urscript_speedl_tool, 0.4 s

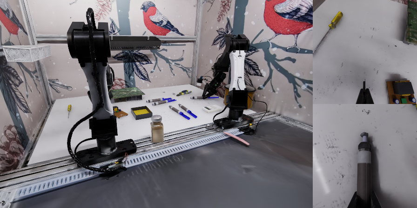R 332 370 1076, -55 84 3, 5 0 100, 18. L -301 296 789, -46 64 62, 75 -9 65, 3. Camera 390, 0 37 93, 100 0 0

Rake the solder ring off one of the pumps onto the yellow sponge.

speedl(in_tool([-0.001, -0.002, 0.001, 0.00, 0.00, 0.00]), a=5) # right
rq_move(255) # right
speedl(in_tool([0.000, 0.000, 0.000, 0.00, 0.00, 0.00]), a=5) # left
rq_move(255) # left
